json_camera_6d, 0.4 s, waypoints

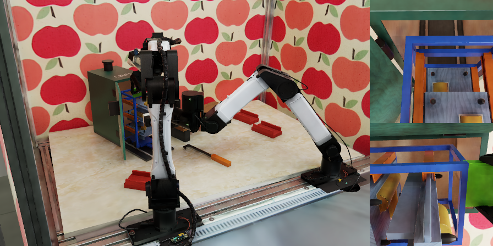R -100 -53 1243, -70 -28 66, 0 -92 -39, 14. L -169 -120 1247, -50 45 74, 71 -28 65, 46. Camera 632, 0 -92 -40
{"right": {"position": [-0.100, -0.053, 1.243], "rotation": [-0.713, 0.274, -0.645, 0.002, -0.920, -0.393], "gripper": 0.014}, "left": {"position": [-0.169, -0.120, 1.247], "rotation": [-0.498, -0.848, 0.182, 0.709, -0.277, 0.649], "gripper": 0.046}}

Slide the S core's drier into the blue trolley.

{"right": {"position": [-0.121, -0.060, 1.261], "rotation": [-0.707, 0.292, -0.645, -0.015, -0.917, -0.399], "gripper": 0.000}, "left": {"position": [-0.166, -0.119, 1.244], "rotation": [-0.504, -0.843, 0.188, 0.712, -0.281, 0.644], "gripper": 0.030}}
